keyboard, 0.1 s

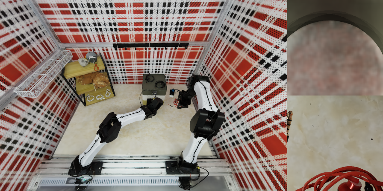R 256 607 424, -29 95 7, 26 1 96, 67. L 83 685 517, 14 44 89, 99 1 -16, 55. Camera 794, -1 77 64, 100 1 0

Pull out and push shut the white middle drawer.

R> x40
